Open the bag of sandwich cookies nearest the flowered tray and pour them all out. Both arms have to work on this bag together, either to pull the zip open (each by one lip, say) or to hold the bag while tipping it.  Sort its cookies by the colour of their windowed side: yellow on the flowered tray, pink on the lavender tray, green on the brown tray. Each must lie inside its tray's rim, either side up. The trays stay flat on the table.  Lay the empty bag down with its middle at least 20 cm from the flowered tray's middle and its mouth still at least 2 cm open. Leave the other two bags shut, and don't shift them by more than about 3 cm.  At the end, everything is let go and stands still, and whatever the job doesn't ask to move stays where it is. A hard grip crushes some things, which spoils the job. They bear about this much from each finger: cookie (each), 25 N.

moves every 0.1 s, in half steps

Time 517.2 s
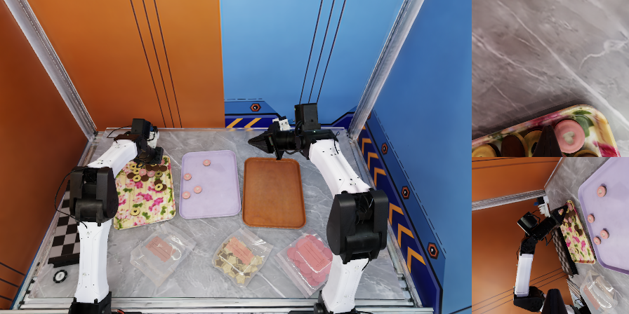C550 R510656397414539533533592478000 L417714428505589545599500489000

L445510429477494502500
L440510425477494502500
L441512417474496502500
L446512413474498502500
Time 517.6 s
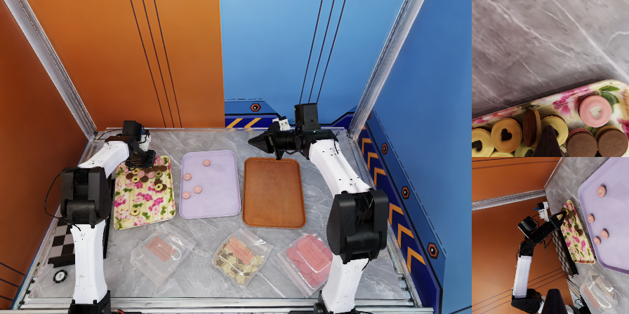C550 R510656397414539533533592478000 L409714422504592540600499493000

L452512411472498503500
L460510410474498502500
L464510407476498501500
L463512403477498502500
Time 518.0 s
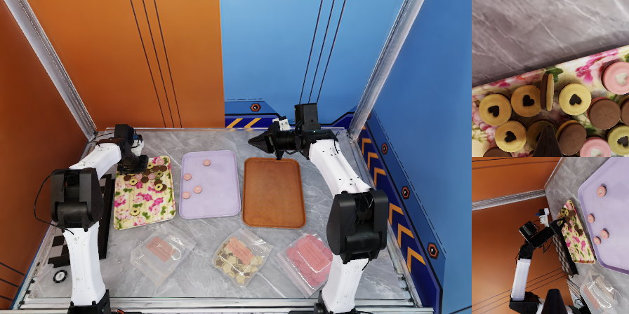C550 R510656397414539533533592478000 L404714414502594534600499495000

L464512405478498501500
L466512411478498501500
L475508429483500500500
L481508442486500501500
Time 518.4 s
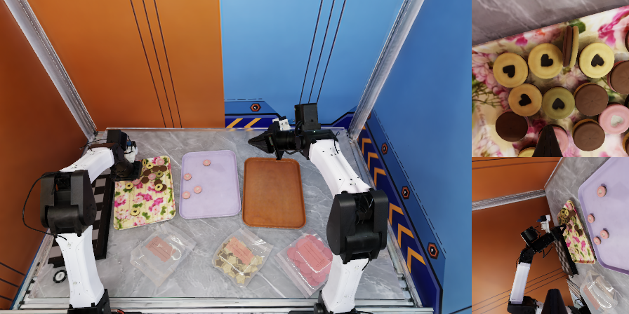C550 R510656397414539533533592478000 L400714406502595530600499497000

L488496454488498501500
L493484463488498501500
L497464472493498500500
L501444477498496501500
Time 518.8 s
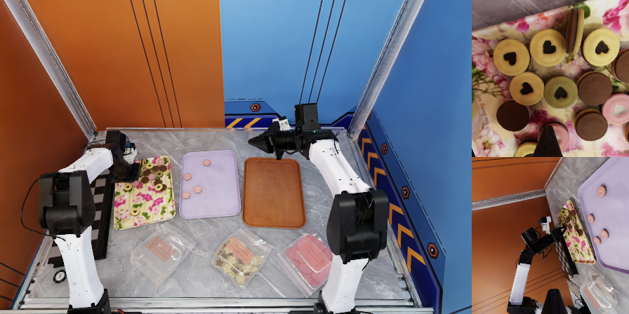C550 R510656397414539533533592478000 L400714403501596526600499498000

L512426489506496501500
L525408504513494500500
L526414511514496499537
L524430509513498500537
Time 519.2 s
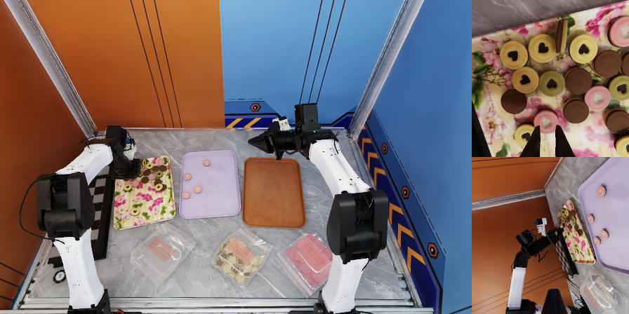C550 R510656397414539533533592478000 L403707403501596529600499500025

L518450501507498500522
L513460498
L512460499
L508462501506498501500
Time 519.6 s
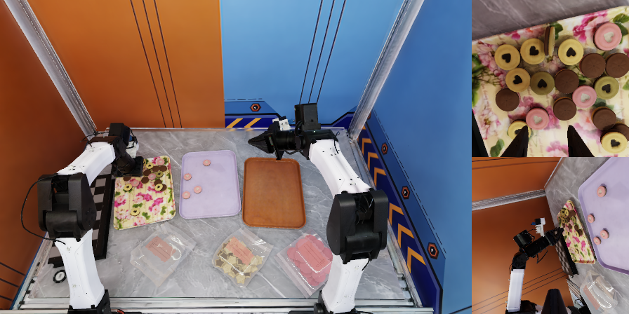C550 R510656397414539533533592478000 L405705403501596529600499500036

L504466499
L500468500
L500468500
L500470500506500501500
